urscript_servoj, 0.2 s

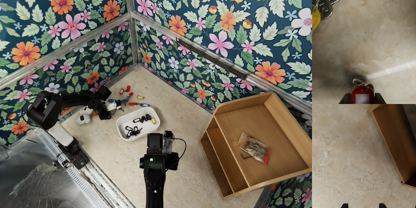R joints 42 83 76 -63 30 6, 292 -155 214, 55 -17 -82, 38 -82 43, 33. L joints 10 90 46 -37 5 28, 276 341 28, 17 -5 -98, -32 -95 -1, 22. Camera 60 -259 1010, 41 37 -83, 67 -74 0
servoj([0.7356, 1.4401, 1.3338, -1.0937, 0.5198, 0.0973]) # right
rq_move(164) # right
servoj([0.1727, 1.5641, 0.8073, -0.6422, 0.0899, 0.4916]) # left
rq_move(193) # left

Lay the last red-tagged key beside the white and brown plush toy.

rq_move(162) # right
servoj([0.1827, 1.5840, 0.7822, -0.6057, 0.0967, 0.5031]) # left
rq_move(157) # left
